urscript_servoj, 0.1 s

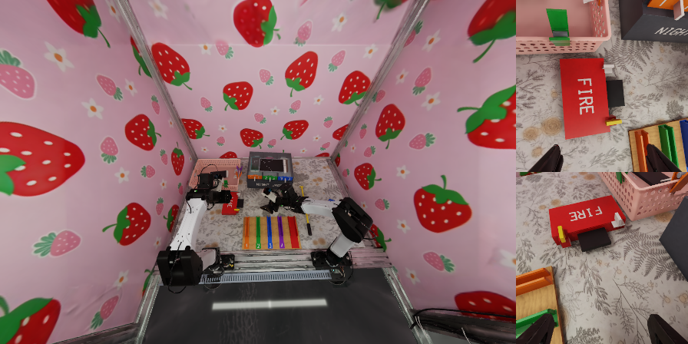R joints 41 99 50 12 -26 -16, 296 35 97, 28 80 -54, 93 -36 -5, 82. L joints 0 70 62 -54 16 1, 289 263 180, 45 -27 -85, -14 -96 23, 72. Camera -119 87 893, 63 -2 -77, -3 -100 0
servoj([0.7077, 1.7325, 0.8687, 0.2087, -0.4539, -0.2717]) # right
rq_move(33) # right
servoj([0.0048, 1.2291, 1.0873, -0.9397, 0.2732, 0.0216]) # left
rq_move(59) # left

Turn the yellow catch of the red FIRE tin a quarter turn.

servoj([0.7785, 1.9717, 1.0425, 0.4088, -0.5742, -0.2746]) # right
rq_move(29) # right
servoj([0.0750, 1.1653, 1.0692, -0.8872, 0.3542, 0.4138]) # left
rq_move(58) # left
